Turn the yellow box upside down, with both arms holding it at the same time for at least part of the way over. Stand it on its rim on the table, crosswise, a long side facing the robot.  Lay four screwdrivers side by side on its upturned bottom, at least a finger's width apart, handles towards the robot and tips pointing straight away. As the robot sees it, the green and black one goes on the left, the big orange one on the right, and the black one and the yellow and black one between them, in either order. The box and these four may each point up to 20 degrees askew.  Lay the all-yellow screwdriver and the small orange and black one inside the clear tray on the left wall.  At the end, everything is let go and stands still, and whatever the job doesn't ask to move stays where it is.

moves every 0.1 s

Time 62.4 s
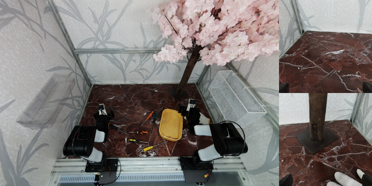C549 R594694382518528594598497482095 L428692375477519595597503523095

L511518499490507505465
L521536498479514510465
L540549497470526516481
L557551497466536519500
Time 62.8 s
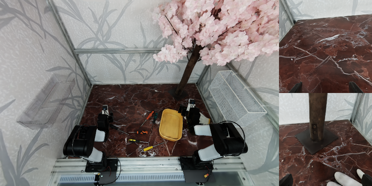C549 R594694382518528594598497482095 L434702375487536592599514508061

L574544491465547520500
L583540482464554521500
L585531465465559519500
L584526450466561517500
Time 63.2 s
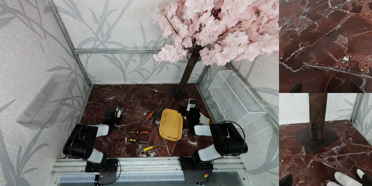C549 R594694382518528594598497482095 L459711373521564574585526453061

L576516432468562514500
L569506421469562511500
L559491419473558506500
L553478421477554502500
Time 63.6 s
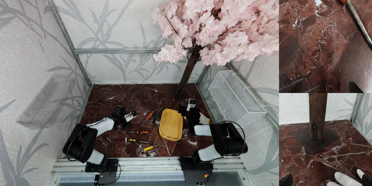C549 R594694382518528594598497482095 L481711355546582534540515410061

L546473432483545499500
L542472443488538497500
L532485455490527497500
L525496465492519498500
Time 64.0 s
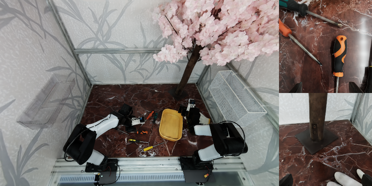C549 R594694382518528594598497482095 L495705341554584508506506400061

L515505474492512499500
L510508481493507500500
L505505488495504499500
L504501491496503499500
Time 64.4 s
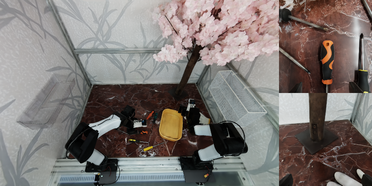C549 R594694382518528594598497482095 L497707337554584502500502400061

L503500492496503499500
L503500492496503499500
L503500492496503499500
L503500492496503499500
L503500494497502499500
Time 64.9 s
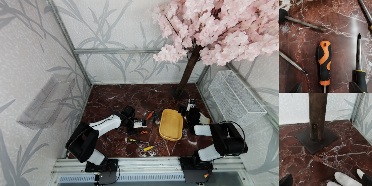C549 R594694382518528594598497482095 L497707336554584499498500400061

L502499496
L502498499
hold
L501498501
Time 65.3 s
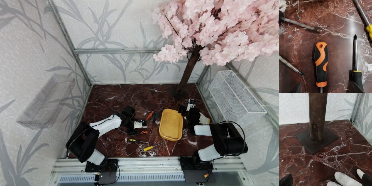C549 R594694382518528594598497482095 L498707335555584497497499400061

L501499502
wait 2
L509506509503499498500
L518512516505498496500
L522522514504498497500
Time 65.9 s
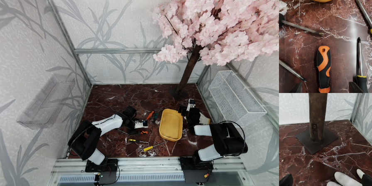C549 R594694382518528594598497482095 L501710337556583498496500400061

L521529509502498499500
L515527504501498500500
L509524501500498501500
L503517500501497502500
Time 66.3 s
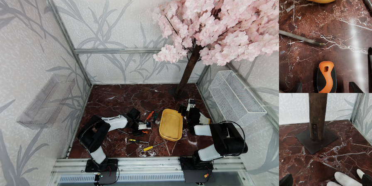C549 R594694382518528594598497482095 L507717337556582496495499400061

L500514500501497502500
L497511499501497502500
L495510500500497503500
L494508501500497503500
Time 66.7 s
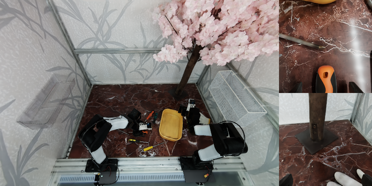C549 R594694382518528594598497482095 L508718337557582496495499400061

L494508501500497503500
L494507501501497503477
L494507501501497503477
L495506500500498502487
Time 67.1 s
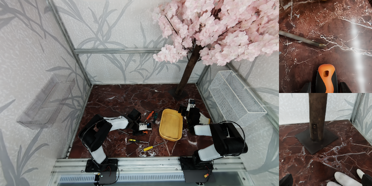C549 R594694382518528594598497482095 L507719337556583497496499400038

L496504500
L498502501
hold
L499501500500500500476
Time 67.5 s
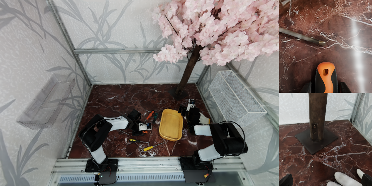C549 R594694382518528594598497482095 L506720337555583497497499400032

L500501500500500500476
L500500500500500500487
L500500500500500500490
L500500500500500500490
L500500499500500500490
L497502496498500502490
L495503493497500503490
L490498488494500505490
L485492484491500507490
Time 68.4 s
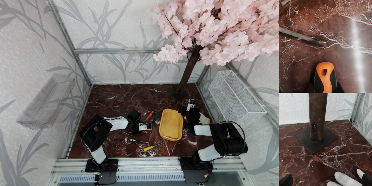C549 R594694382518528594598497482095 L506720336555584497497498400024

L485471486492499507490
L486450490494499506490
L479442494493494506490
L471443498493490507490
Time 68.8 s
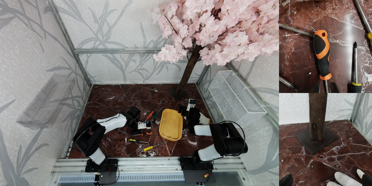C549 R594694382518528594598497482095 L502708334550586493499492400014

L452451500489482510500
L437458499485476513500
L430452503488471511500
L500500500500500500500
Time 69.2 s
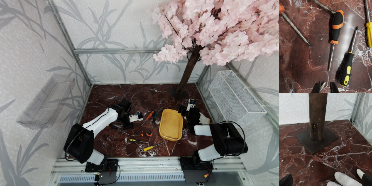C549 R594694382518528594598497482095 L486696339544590497524485404014

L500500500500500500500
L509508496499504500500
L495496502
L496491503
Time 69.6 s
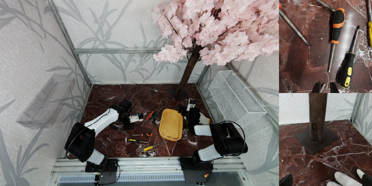C549 R594694382518528594598497482095 L488700338543590495522484404014

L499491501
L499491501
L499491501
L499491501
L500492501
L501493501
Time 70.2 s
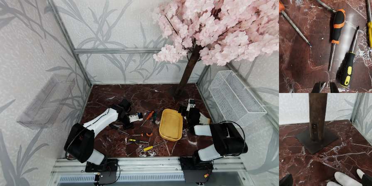C549 R594694382518528594598497482095 L487698338543590496523484404014

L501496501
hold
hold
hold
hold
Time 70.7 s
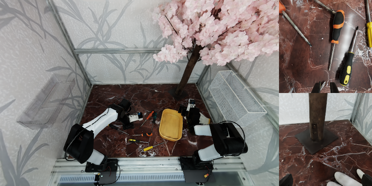C549 R594694382518528594598497482095 L487697338543590496523484404014

L516498509507501493540
L531495519514502487540
L546502506516506484528
L554511488514510484508
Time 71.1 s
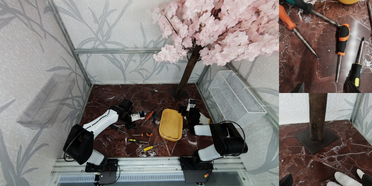C549 R594694382518528594598497482095 L494698341551586504518493402058

L549522474507512489500
L539526474503510492500
L526521486501505495500
L516520492499502497500
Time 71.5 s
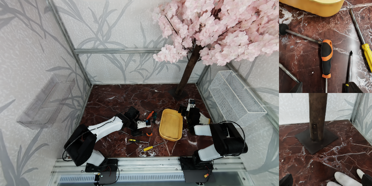C549 R594694382518528594598497482095 L505703333556583501507497400060

L509515496
L506511496
L504510495
L504510494
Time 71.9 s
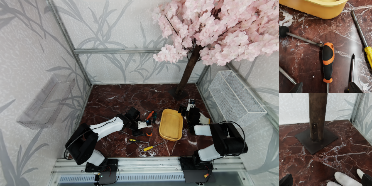C549 R594694382518528594598497482095 L506704334558582502507498400060

L503510494
L502510493
L502509494
L501505497
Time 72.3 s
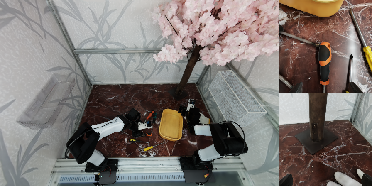C549 R594694382518528594598497482095 L506706332557582500507495400060

L502502500
L501500501
hold
hold
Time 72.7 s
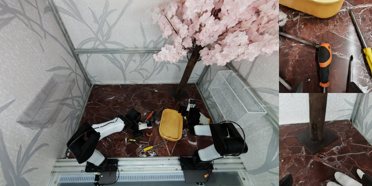C549 R594694382518528594598497482095 L507707332558582500507495400060

hold
L508504504502500499500
L517509509504500497500
L521519507503501498500
L521525505502502499500
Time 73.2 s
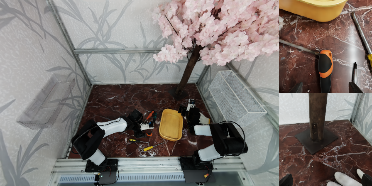C549 R594694382518528594598497482095 L511711333559581499505495400060

L516525502501502500500
L513522501501501501500
L508514501
L506509502502500501500
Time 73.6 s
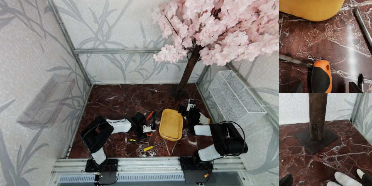C549 R594694382518528594598497482095 L515718331558581496502494400060

L502505504
L500503505
L500501505
L500500505
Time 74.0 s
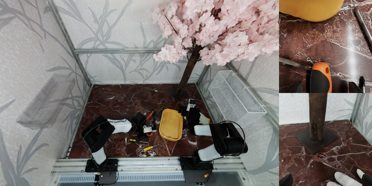C549 R594694382518528594598497482095 L515719331558581496502493400060

L499500505502499501477
L499500505502499501477
L499500504502499501487
L500500504
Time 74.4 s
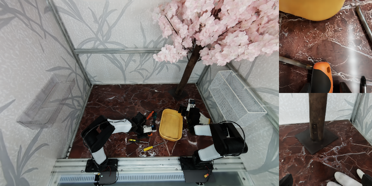C549 R594694382518528594598497482095 L515719332558582497502494400038

L500500503
L501500502
L501499501501500500476
L501499501500500500476
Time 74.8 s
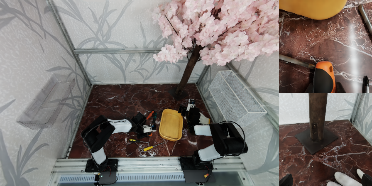C549 R594694382518528594598497482095 L515719332557582498503495400025

L501499500500500500487
L501499500500500500491
L501499500500500500491
L501499500500500500491
L498501497499500501490
L495503494497500503490
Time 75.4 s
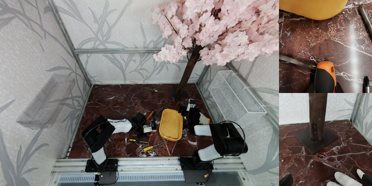C549 R594694382518528594598497482095 L515719332557582498503496400023

L490498490494500505490
L485493486492500507490
L485472489494500506490
L487451493496499504490
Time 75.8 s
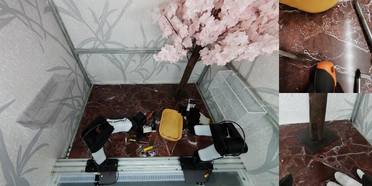C549 R594694382518528594598497482095 L513717330552585493503490401023

L480441500497495503490
L471443504496492504490
L450454507493484508490
L434461510490478511490
